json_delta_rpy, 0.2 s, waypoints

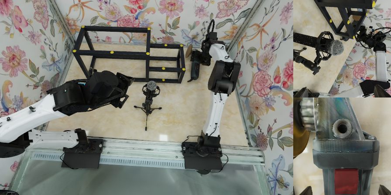R 560 -340 51, 38 10 -92, -15 -97 -17, 79. L 179 60 308, 62 -51 -60, 50 -33 80, 80. Camera -155 -19 848, 48 1 -88, 3 -100 1

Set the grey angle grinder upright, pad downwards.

{"right": {"position": {"x": 12.0, "y": 1.8, "z": -21.8}, "rotation": {"roll": -0.1, "pitch": -0.5, "yaw": 0.0}}, "left": {"position": {"x": 0.0, "y": 0.0, "z": 0.1}, "rotation": {"roll": 0.1, "pitch": 0.0, "yaw": 0.0}, "grip": 0.85}}
